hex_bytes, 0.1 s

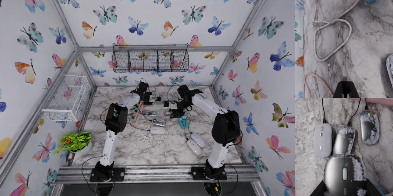R 168 752 457, -50 86 -3, 3 5 100, 55. L 55 800 613, 62 72 31, -16 50 -85, 9. Camera 884, 0 78 63, 100 0 0

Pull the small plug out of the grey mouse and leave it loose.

82D76585D8017E27FF8727F5809874800800800FFF
